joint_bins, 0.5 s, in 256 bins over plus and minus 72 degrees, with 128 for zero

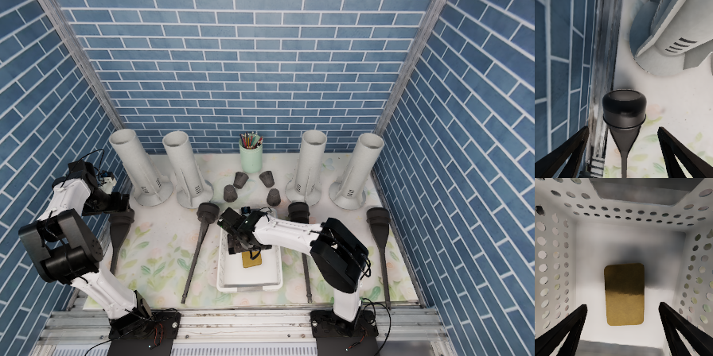R joints 57 106 74 -47 12 46, 241 -7 64, 29 5 -96, 15 -99 -1, 92. L joints 29 104 83 -53 2 20, 354 492 115, 25 11 -96, 15 -99 -7, 92. Camera -128 -57 881, 64 -2 -77, -1 -100 1

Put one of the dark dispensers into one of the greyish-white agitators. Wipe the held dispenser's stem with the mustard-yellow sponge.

126 133 121 140 127 126 255 128 135 122 140 129 128 255
